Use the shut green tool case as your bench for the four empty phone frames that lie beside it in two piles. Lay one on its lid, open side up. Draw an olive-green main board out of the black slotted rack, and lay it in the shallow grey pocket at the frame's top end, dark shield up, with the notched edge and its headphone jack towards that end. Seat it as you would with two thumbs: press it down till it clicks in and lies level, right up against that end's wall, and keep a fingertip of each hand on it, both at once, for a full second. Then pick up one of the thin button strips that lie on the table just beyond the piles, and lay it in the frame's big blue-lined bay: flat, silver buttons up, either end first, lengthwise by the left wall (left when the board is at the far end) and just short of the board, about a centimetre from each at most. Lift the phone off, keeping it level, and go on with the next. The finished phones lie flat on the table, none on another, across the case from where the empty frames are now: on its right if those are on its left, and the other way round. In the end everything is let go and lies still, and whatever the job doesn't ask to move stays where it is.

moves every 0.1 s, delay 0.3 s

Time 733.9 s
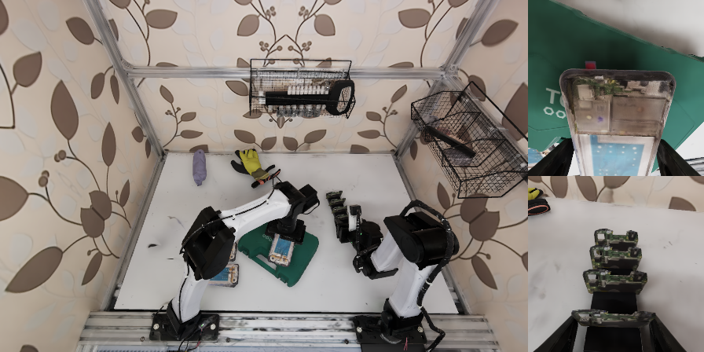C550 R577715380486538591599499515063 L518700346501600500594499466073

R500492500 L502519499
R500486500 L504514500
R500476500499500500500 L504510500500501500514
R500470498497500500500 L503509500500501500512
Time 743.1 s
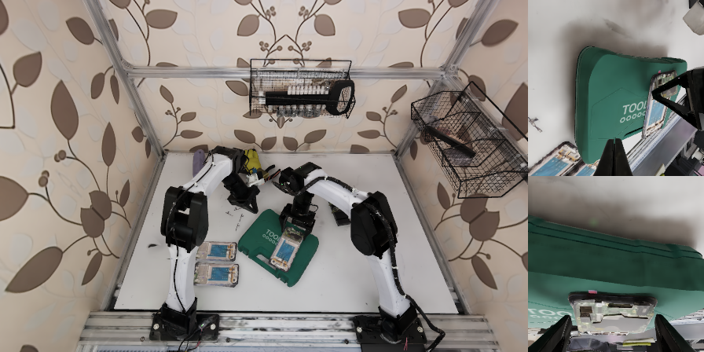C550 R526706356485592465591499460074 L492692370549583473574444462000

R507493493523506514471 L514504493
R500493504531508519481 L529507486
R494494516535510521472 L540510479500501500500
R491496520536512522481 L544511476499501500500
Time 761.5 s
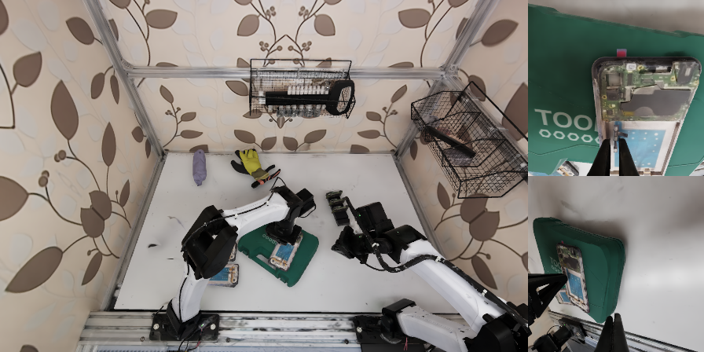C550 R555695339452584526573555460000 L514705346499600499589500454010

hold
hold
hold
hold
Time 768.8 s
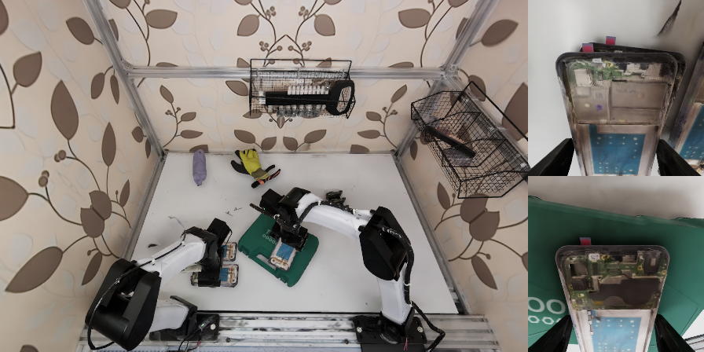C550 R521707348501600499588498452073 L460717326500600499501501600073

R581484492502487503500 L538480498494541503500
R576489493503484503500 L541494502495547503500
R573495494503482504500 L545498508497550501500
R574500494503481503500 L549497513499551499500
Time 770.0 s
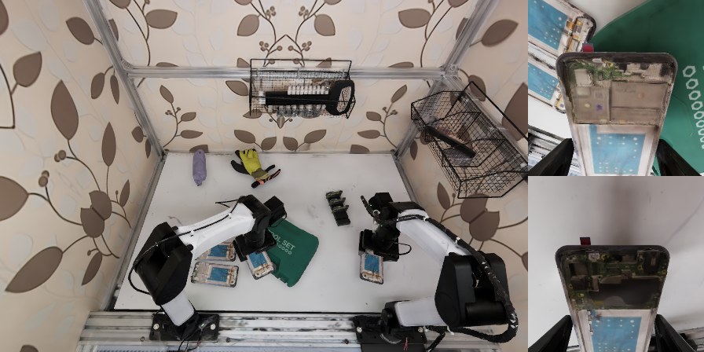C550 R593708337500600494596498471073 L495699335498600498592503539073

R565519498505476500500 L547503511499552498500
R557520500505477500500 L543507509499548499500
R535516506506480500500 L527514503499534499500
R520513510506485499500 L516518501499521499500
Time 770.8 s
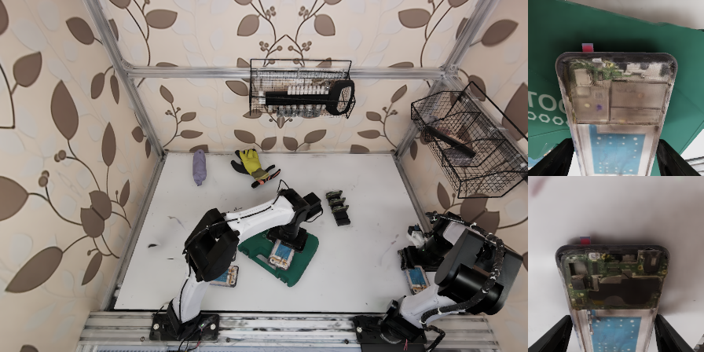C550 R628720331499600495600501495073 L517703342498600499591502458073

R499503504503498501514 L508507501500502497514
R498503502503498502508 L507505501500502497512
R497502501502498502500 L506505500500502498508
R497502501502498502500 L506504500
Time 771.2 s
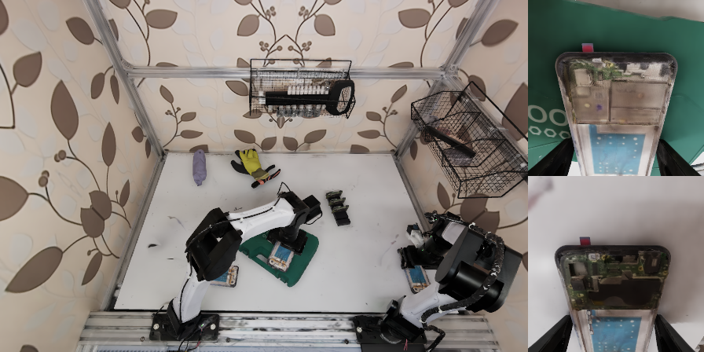C550 R630722333501600497600499498075 L517706342497600499590502456074

R497501502502498502500 L505504499
R497501502 L504504499
R497501501 L502503498
R497501501 L501502499
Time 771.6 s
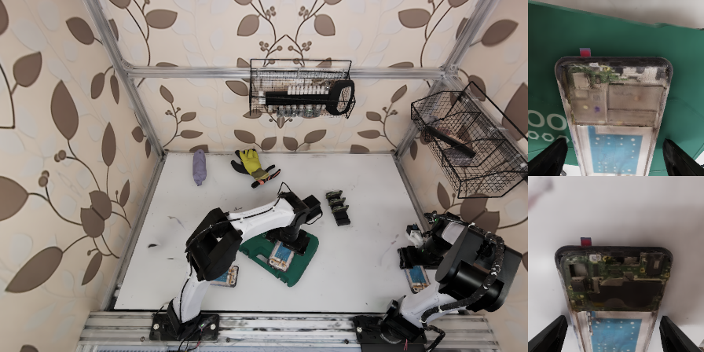C550 R630722333501600498600499499081 L518706343499600500589501455085

R497501500
R497488500 L500488499
R497475500 L500475499
R489465508507499501500 L493462507497500496500
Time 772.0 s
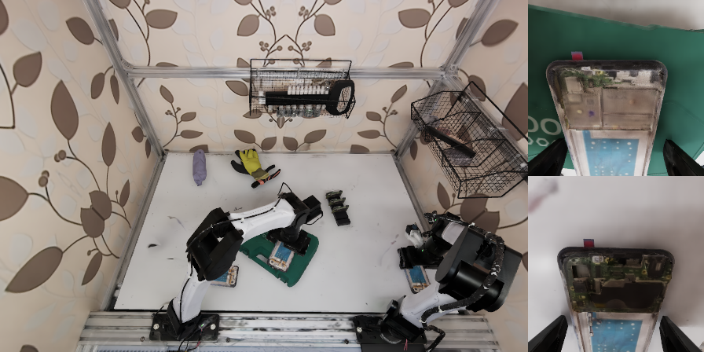C550 R630722333500600498600500500081 L519707343500600499589500454085

R484457518512499499500 L486454516496500491500
R472463530521498498500 L469462528492500483500
R462474538525498499500 L455468540489499477500
R456484542528499501500 L452472545488500471500
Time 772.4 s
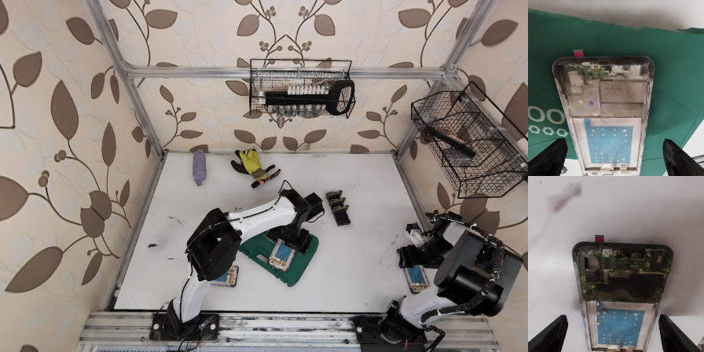C550 R627718334498600502600502501081 L519703343501600497588498453085

R457488545530500502500 L455477543488503469500
R461485552533502502500 L461480538488506467500
R462481556536503501500 L464481536487507466500
R463478560538503502500 L482485523491507474500
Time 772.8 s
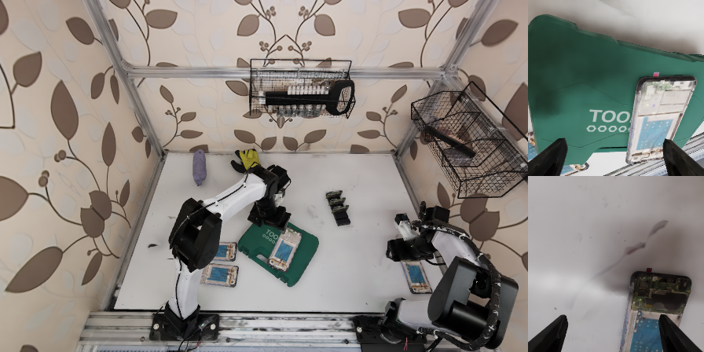C550 R614712342496597523600502509081 L504697358520597487589476461085

R463476562539503502500 L495487507495506483500
R464472564540504503500 L506485492497506490500
R464468566542504504500 L511484491499505493500
R466467567543505505500 L507486496500502495500
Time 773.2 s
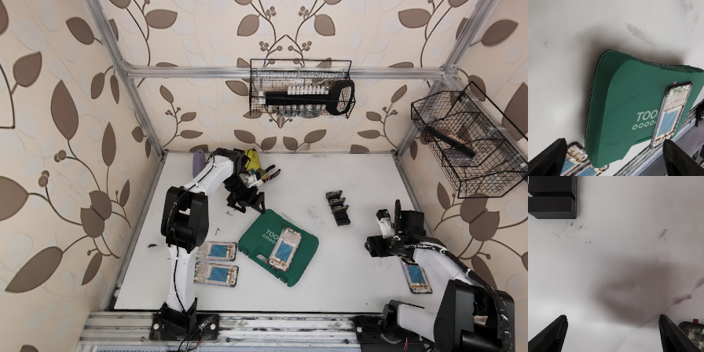C550 R598713353492587548599502515081 L490696372544587477580451465085

R467465567543506505500 L504487499500500496500
R476475561543507506500 L502489500501500497500
R484484556543508506500 L501491501
R496479543536509506500 L500494500
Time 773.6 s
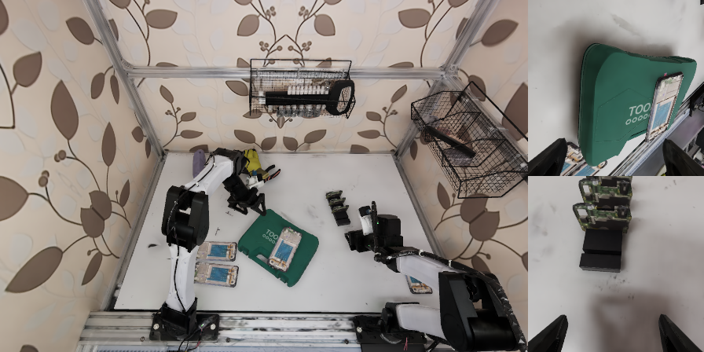C550 R583715365484571569598502521081 L492695369547584472575446463085

R500466536531508505500 L499495501
R502463526523507504500 L499496501
R503465520517507503500 L499496501
R503471517514506503500 L499497501
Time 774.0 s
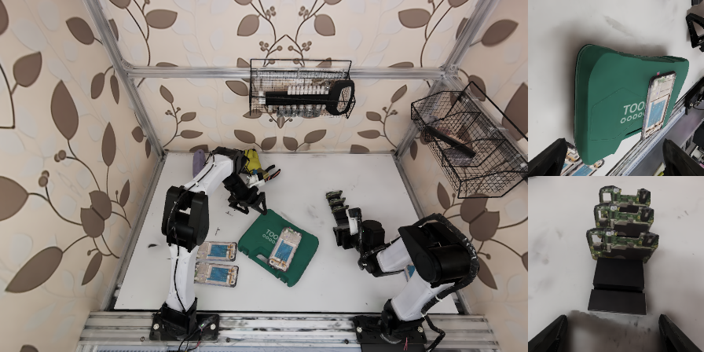C550 R577720374483553583598500521081 L492693369548583472574444462085

R503477514511506502500 L500497501
R504481512509505502500 L500497501
R503485510506505502500 L500498501
R502490508504503501500
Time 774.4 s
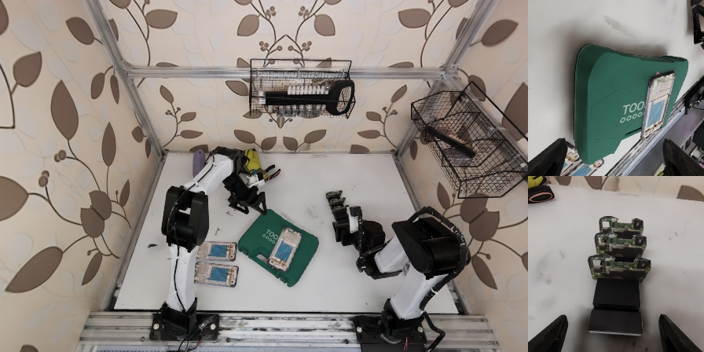C550 R577715377483544588598499519081 L492693369548583472574444462085

R501493506503502501500
R500495505
R500498502
hold
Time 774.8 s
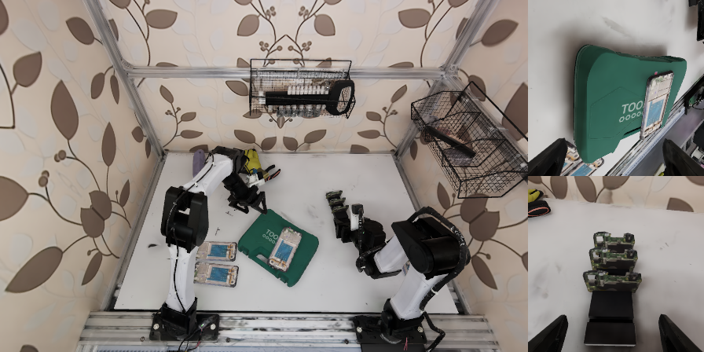C550 R578712379486539591599499515081 L492692369549583473574444462085

R499502500
R499502499
R499502499
R499503499
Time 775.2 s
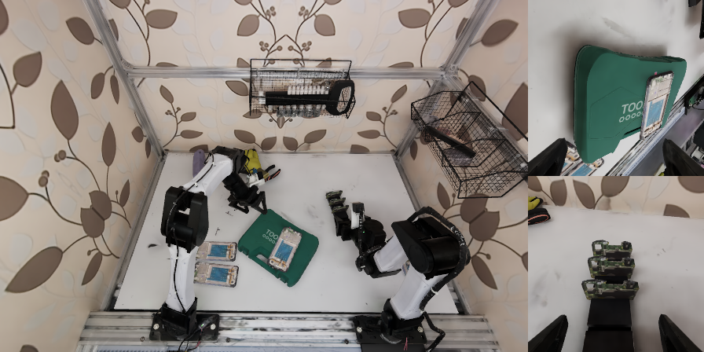C550 R578711380487536592599500514081 L492692369549583473574444462085

R499503499
R499503499
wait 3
R497505508
R494509517
R494510522
R495506521
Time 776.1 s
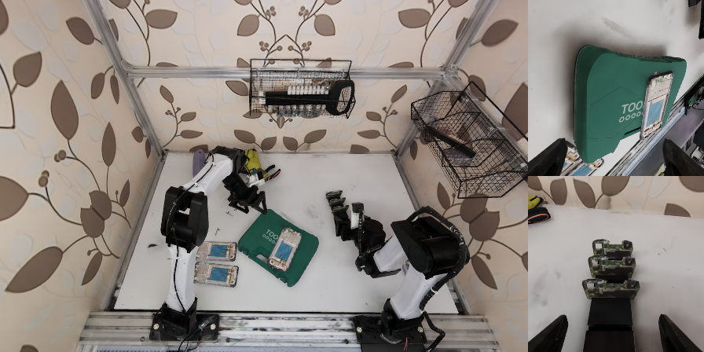C550 R578711380487537592599500514081 L492692369549583473574444462085

R498500516
R499498514
R500498508
R501500504
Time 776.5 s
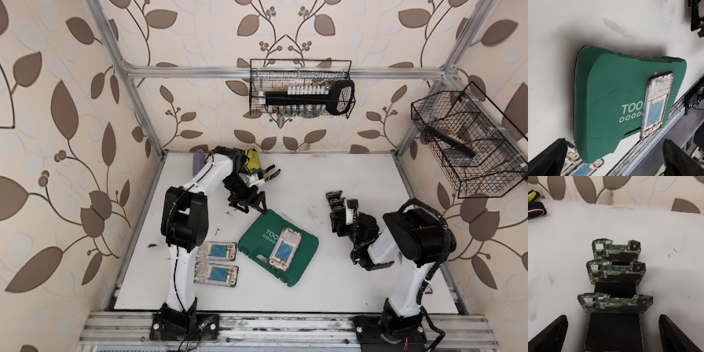C550 R575715387486538591599500515081 L492692369549583473574444462085

R502503499499501500495
R502503499498501500495
R502503499498501499490
R502503499499501499490
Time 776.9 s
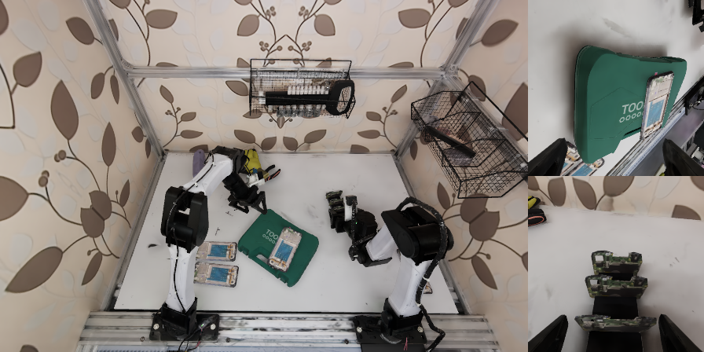C550 R575714390486536592599500516080 L492692369549583473574444462085

R502501500499501500490
R501500500500500500490
R501500500500500500490
R501500500500500500490
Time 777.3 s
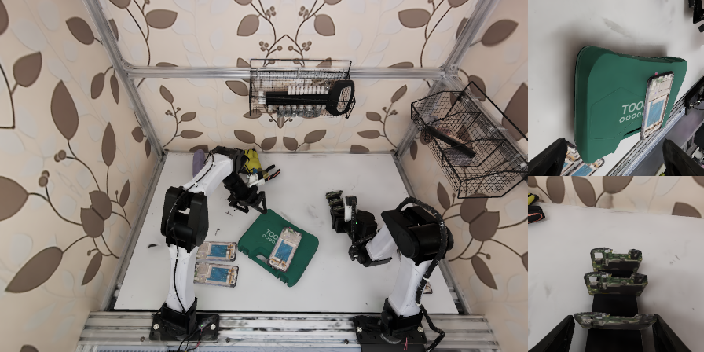C550 R575714389486537592599499515068 L492692369549583473574444462085

R501500500500500500495
R501500500500500500495
R500494500500500500495
R500488500500500500505
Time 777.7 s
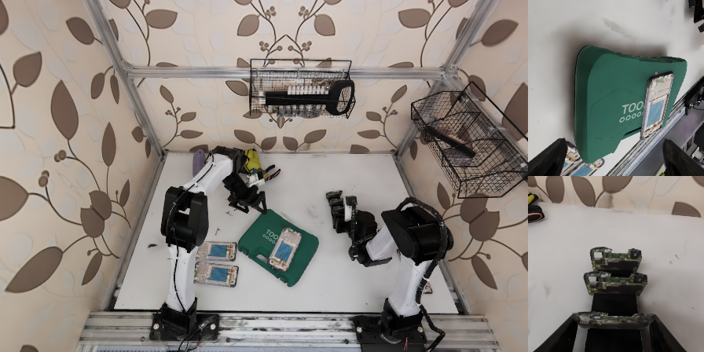C550 R575714389486538592599499515063 L492692369549583473574444462085

R500477499499500500500
R501467499498500500500
R499456496489501498500
R496453491479501497500
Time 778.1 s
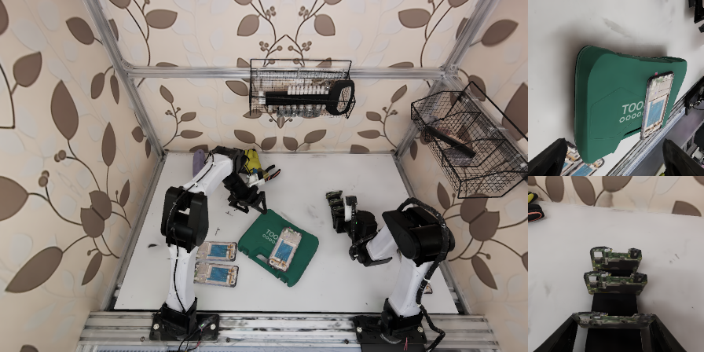C550 R575714389486539591599499515063 L492692369549583473574444462085

R488468482469504496500
R480493471461507495500
R475528460453510495500
R477543453450514494500
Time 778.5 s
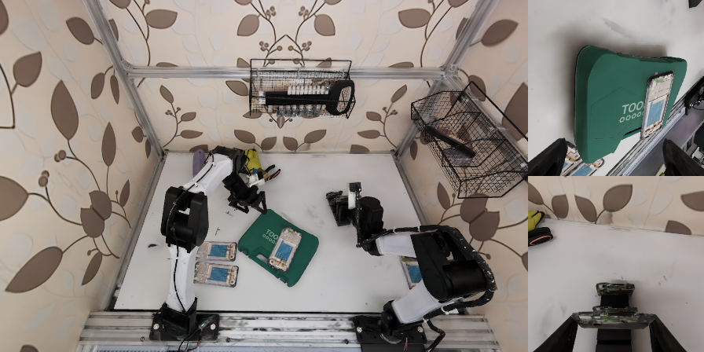C550 R574694391487540591599500515063 L492692369549583473574444462085

R479538454453517494500
R480529456456518495500
R480522457459519496500
R480517457461519497500
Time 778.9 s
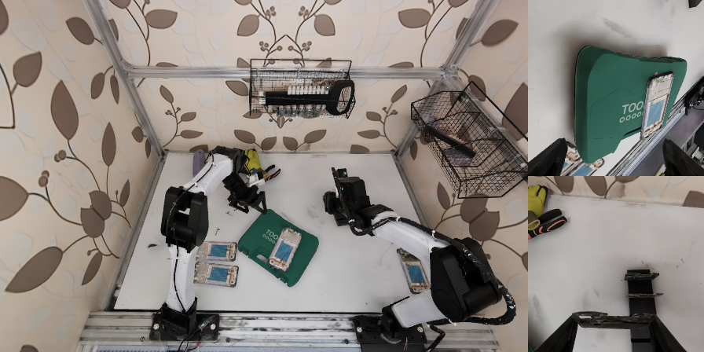C550 R561691386491569572599503510063 L492692369549583473574444462085

R479515455461519498500
R477513454461518500500
R475511453460517502500
R473510452460517504500
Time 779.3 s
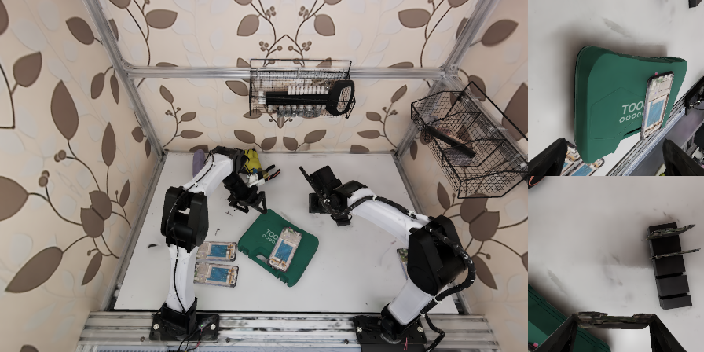C550 R550696379500590543600503495064 L492692369549583473574444462085

R471508451460516505500
R470506451460516506500
R468504451460515508500
R467503451460515509500
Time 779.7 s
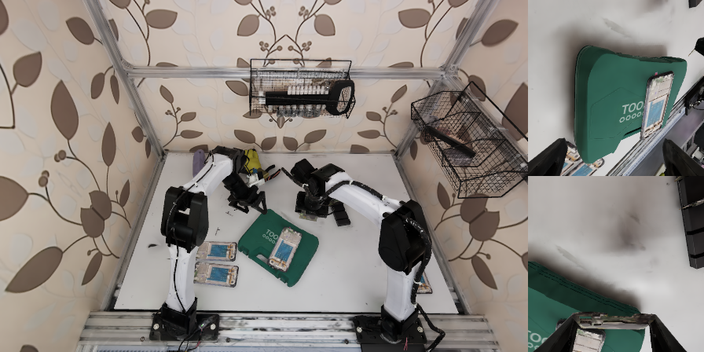C550 R539698372499599513598503479064 L492692369549583473574444462085

R476508457467511507500
R484514464474508504500
R493510472482505502500
R498506479487503500500
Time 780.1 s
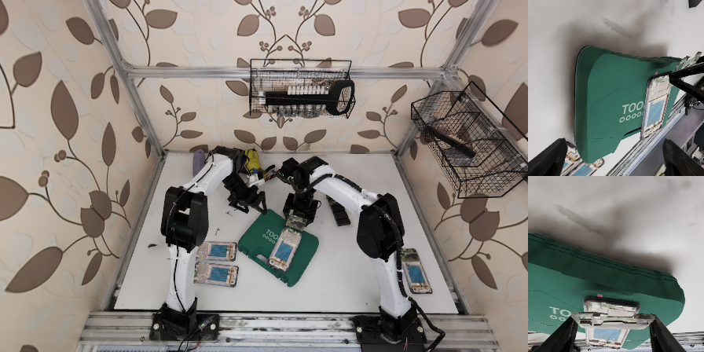C550 R528701365489598483593504465064 L492692369549583473574444462085

R501503482490501499500
R503503483491501498500
R504504484492500497500
R504504484492500497500
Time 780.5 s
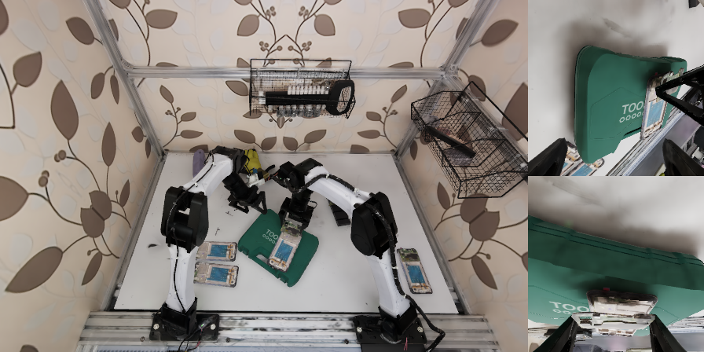C550 R524703361483595472591504459064 L492692369549583473574444462085

R504504486493500497500
R503503489494500498500
R502501494497500499500
R502500497
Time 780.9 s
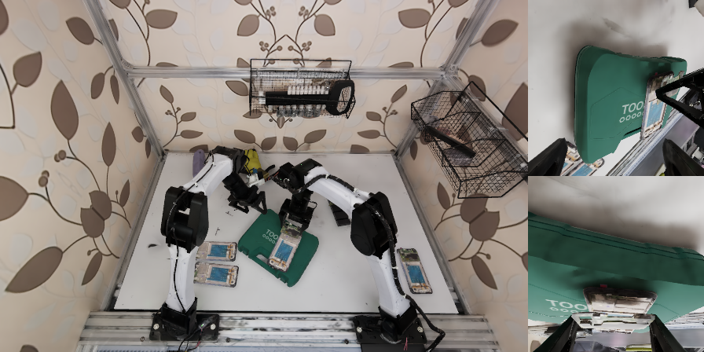C550 R524703359484594469591502459064 L492692369549583473574444462085

hold
hold
R499497502
R499497502
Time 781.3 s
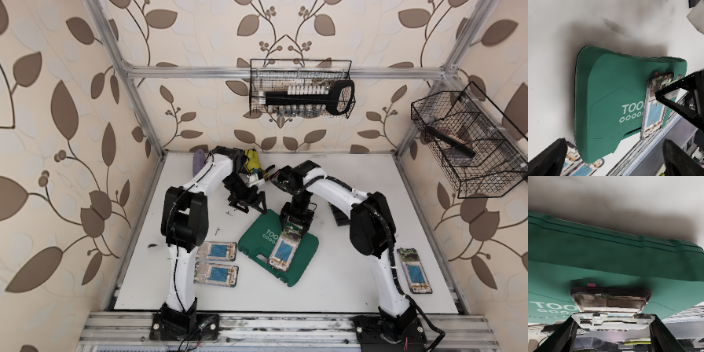C550 R525704356485592465591499459064 L492692369549583473574444462085

R499497502
R499497502
R499497502
R499497502
R499497502
R498499503
R496500504
R496502504
R496503504
R496503504
R497502503
R497502503
R497502502
